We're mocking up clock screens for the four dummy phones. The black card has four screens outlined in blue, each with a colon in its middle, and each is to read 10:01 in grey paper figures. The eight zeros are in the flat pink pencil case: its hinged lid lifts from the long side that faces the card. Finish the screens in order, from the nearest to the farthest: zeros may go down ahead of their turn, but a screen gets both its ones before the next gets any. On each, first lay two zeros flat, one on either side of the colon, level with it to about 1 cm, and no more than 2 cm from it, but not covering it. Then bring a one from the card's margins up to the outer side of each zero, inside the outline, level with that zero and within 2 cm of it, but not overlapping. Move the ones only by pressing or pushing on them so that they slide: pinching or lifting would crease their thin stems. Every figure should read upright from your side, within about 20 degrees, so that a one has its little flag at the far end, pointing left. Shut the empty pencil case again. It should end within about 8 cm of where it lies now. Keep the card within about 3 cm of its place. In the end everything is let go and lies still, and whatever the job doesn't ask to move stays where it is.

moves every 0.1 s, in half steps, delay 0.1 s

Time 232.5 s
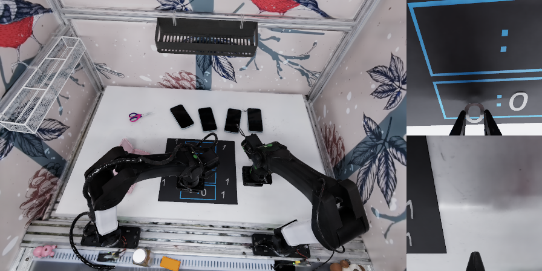C556 R553704322500600501600500500000 L491713327496600497599504491019

L508516499
L506510498
L504506498
L502506496
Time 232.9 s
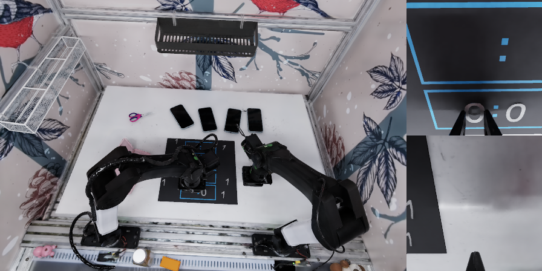C556 R553704322500600501600500500000 L492714328498600498600502493019

L502506494
L500506494
L500504496
L500504496
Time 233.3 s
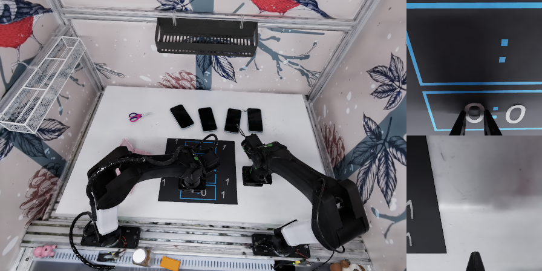C556 R553704322500600501600500500000 L492715328497600498600502493019

hold
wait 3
L502500494
L502500494
L502500494
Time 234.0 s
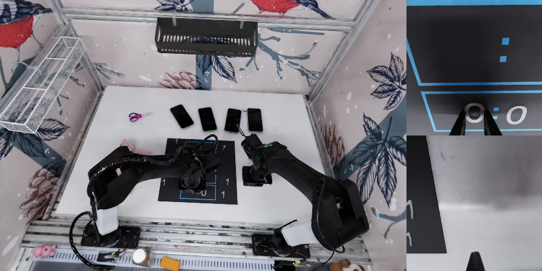C556 R553704322500600501600500500000 L492715327497600498600503492019

hold
L498500498500498500514
L498500498500498500508
hold
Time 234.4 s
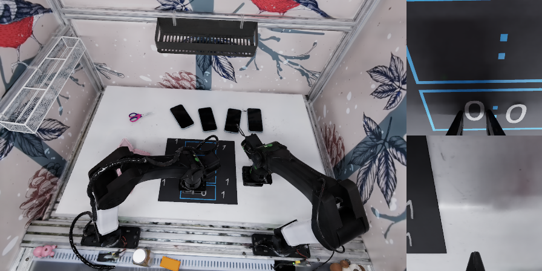C556 R553704322500600501600500500000 L492715327497600498600503492027

hold
hold
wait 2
L498464502
L496432502
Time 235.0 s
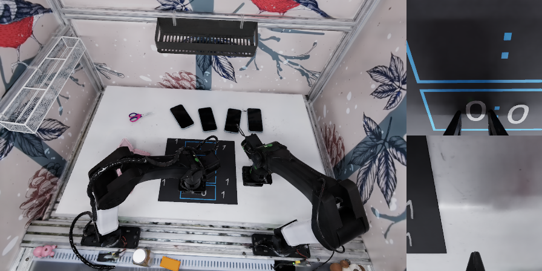C556 R553704322500600501600500500000 L491715326496600498600503493027

L453424518500508500500
L416424534502514496500
L373450544502520498500
L349478543500526502500
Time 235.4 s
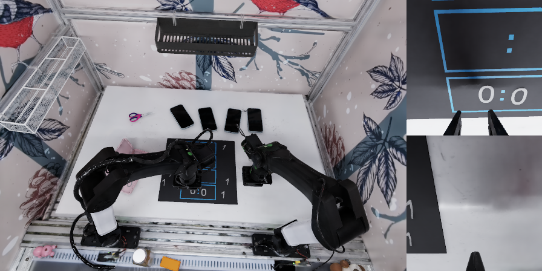C556 R553704322500600501600500500000 L485707329498600498600502492027

L351494539498532504500
L359494541500538502500
L363492544502540498500
L365490544502542498500
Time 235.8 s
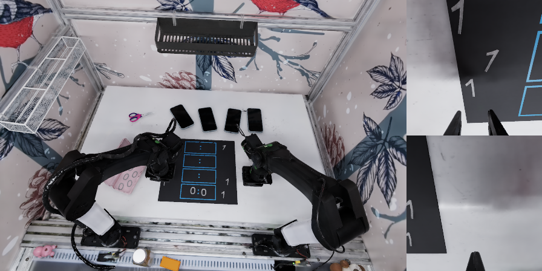C556 R553704322500600501600500500000 L456707337496600497599504484027

L367492544504544498500
L369496544502544498500
L398512532502540498500
L430524525504536498500
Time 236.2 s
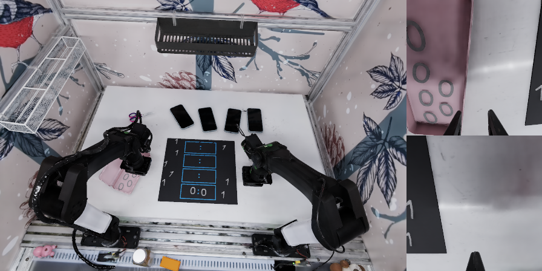C556 R553704322500600501600500500000 L436707343496600496597503476027

L469522514504530500500
L487514513504522500500
L495504514506514500500
L495500512504508500500
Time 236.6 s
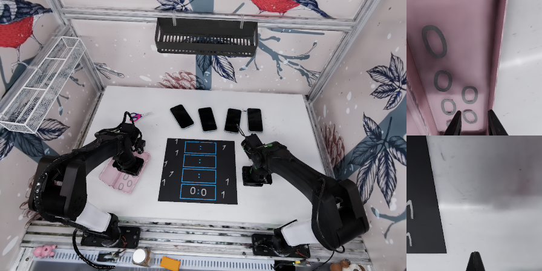C556 R553704322500600501600500500000 L431710345496600498593503464027

L495500508502506500500
L492500507
L494500506
L496498506
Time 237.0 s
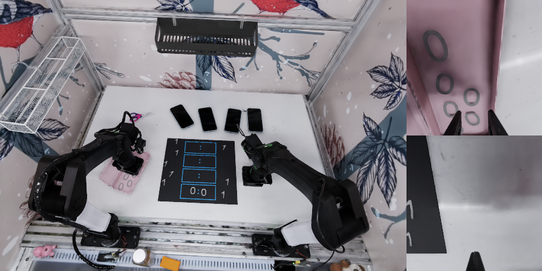C556 R553704322500600501600500500000 L430710345496600498592503462027

L500498504
hold
L500498504
L500498504
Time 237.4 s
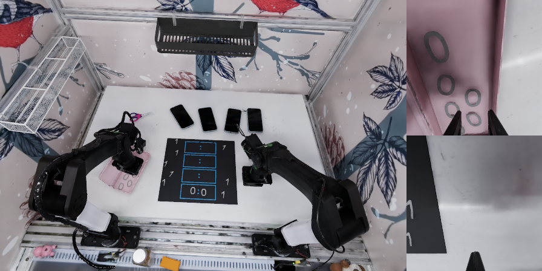C556 R553704322500600501600500500000 L430710345496600498592503461027

L500498504
L500496504
L500496504
L500498504
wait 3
L498512502
L498526502
L498532502
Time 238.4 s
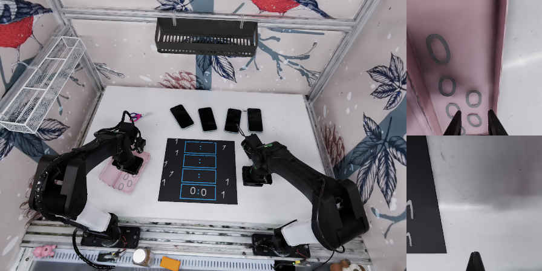C556 R553704322500600501600500500000 L430711347496600499592503462027

L500534496
L499526490
L499516490
L499512490
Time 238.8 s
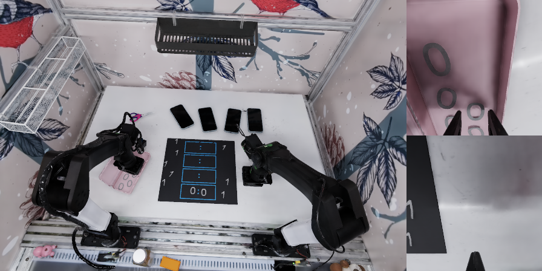C556 R553704322500600501600500500000 L430714347496600499592503462027

L497510488
L497510486
L497510484
L499508486
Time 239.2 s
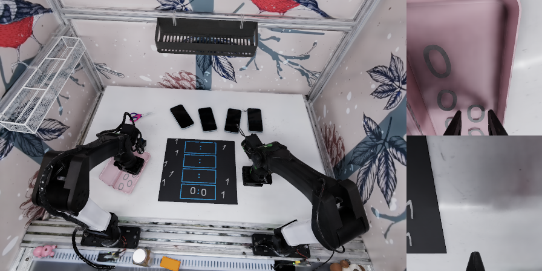C556 R553704322500600501600500500000 L430714347496600500592504462027

L499504492
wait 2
L500506500
L500512500
L500514500
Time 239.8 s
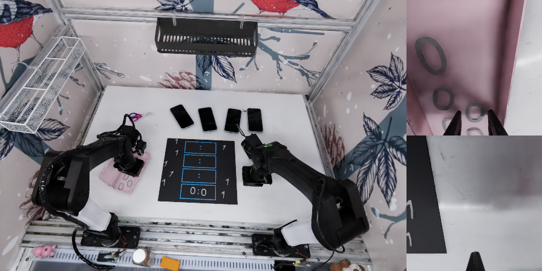C556 R553704322500600501600500500000 L430715346496600499592503462027

L500512500
L500510500500500500488
L500510498500500500488
L500508498500500500494
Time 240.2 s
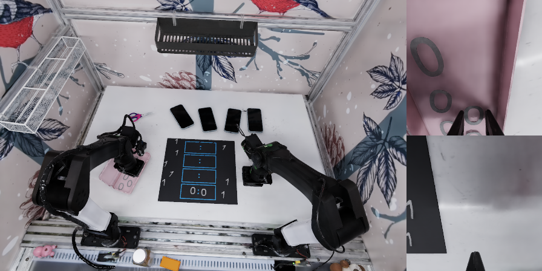C556 R553704322500600501600500500000 L430716346497600499592503462021

L500508496
L498508496
L498510496
L500510496
L498510496
L498508496
L500510496
L500508496
L498508496
L498508496
L498510496
L500490498
L500472500
L500446500
L500420504
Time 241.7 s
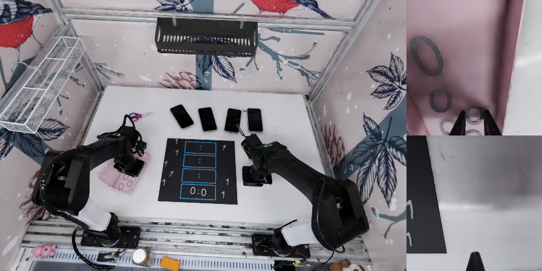C556 R553704322500600501600500500000 L430715345496600498592502462019

L515406507504498500500
L528406502
L571442491498490500500
L609472484496484500500
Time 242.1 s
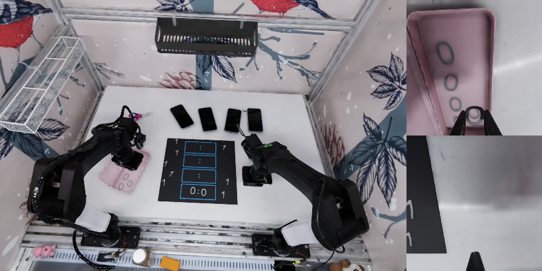C556 R553704322500600501600500500000 L434702348497600501592503461019

L633496482496476500500
L636506490496468500500
L636508498498464500500
L641506501502462500500
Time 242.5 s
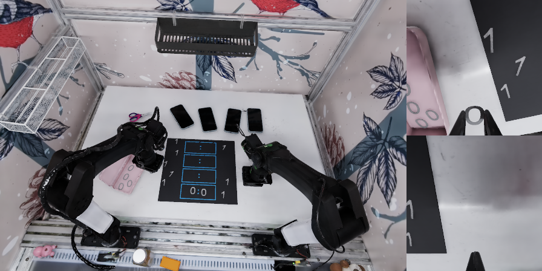C556 R553704322500600501600500500000 L456704344496600497593503464019

L645504503504462498500
L647506503504462498500
L645506503504464498500
L644508501502464498500
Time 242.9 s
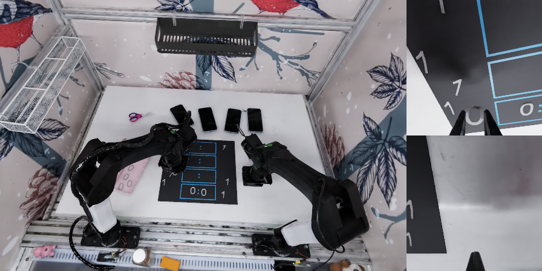C556 R553704322500600501600500500000 L477706344496600498596503473019

L634512496500466500500
L624514493500468500500
L581528490498474502500
L545540491498480502500
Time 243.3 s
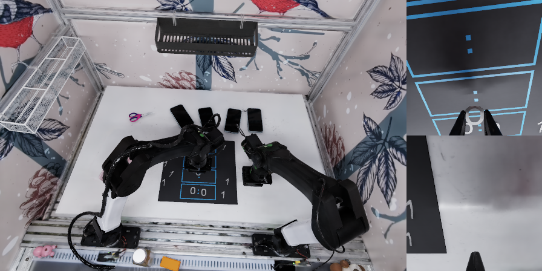C556 R553704322500600501600500500000 L502709344499600499599501485019

L513538491496484504500
L508530497498488502500
L506518498500492500500
L504512498
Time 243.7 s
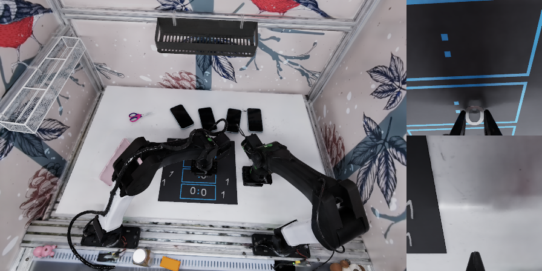C556 R553704322500600501600500500000 L503714344497600498599502489019

L502510496
L502506496
L502506494
L500506494
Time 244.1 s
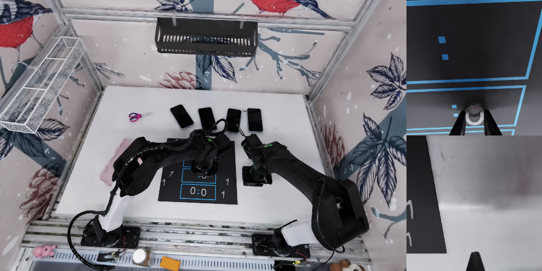C556 R553704322500600501600500500000 L504714344498600499599502490019

L500506494
L498506496
L498506496
L500504496
